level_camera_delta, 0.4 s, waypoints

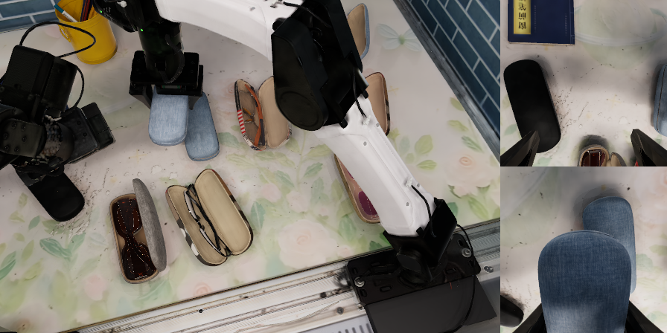R -144 591 483, -7 100 0, 100 7 1, 62. L -283 571 378, -10 86 50, 88 -15 45, 88. Camera 694, -1 86 51, 100 1 0

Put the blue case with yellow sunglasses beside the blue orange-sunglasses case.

R461530503507476501483 L464511479482479503501
